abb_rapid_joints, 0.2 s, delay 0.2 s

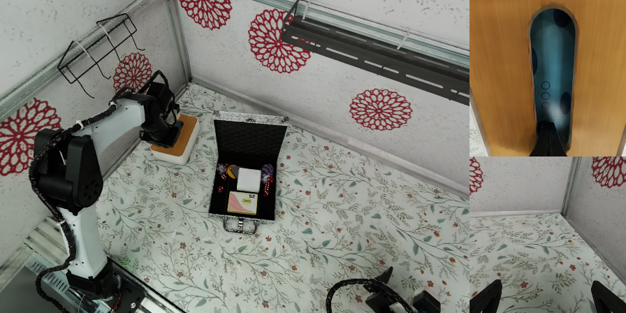R joints 3 91 13 61 22 2, 358 -346 116, 92 -32 -22, -31 -95 7, 93. L joints 15 124 96 -54 0 2, 429 415 54, 15 3 -99, 21 -98 0, 0. Camera 154 -3 764, 42 24 -87, 49 -87 -1
T_ROB_R: MoveAbsJ [3.0,90.6,13.4,60.5,22.4,1.8], vmax, fine, tool0;
T_ROB_R: g_MoveTo 92.6;
T_ROB_L: MoveAbsJ [15.5,123.6,95.9,-54.5,-0.2,1.8], vmax, fine, tool0;
T_ROB_L: g_MoveTo 0.0;

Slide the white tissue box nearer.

T_ROB_L: MoveAbsJ [14.9,122.0,93.4,-46.6,-0.9,0.0], vmax, fine, tool0;
